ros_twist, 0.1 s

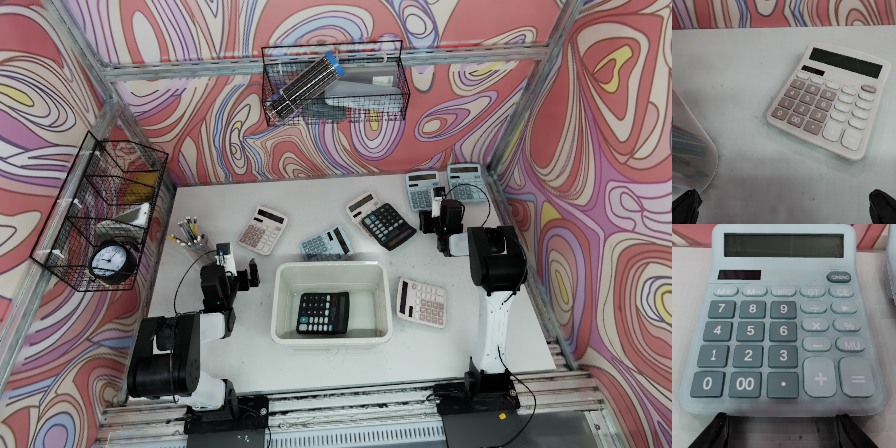R 558 -311 13, 85 3 -53, 3 -100 0, 55. L 382 304 79, 90 0 -44, -1 -100 -2, 95. Camera -128 24 997, 56 -2 -83, -6 -100 -2

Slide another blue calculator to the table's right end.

right_twist: {linear: {x: 0.043, y: 0.003, z: 0.000}, angular: {x: 0.00, y: 0.00, z: 0.00}}
right_gripper: {position: 0.056}
left_twist: {linear: {x: 0.000, y: 0.000, z: 0.000}, angular: {x: 0.00, y: 0.00, z: 0.00}}
left_gripper: {position: 0.095}
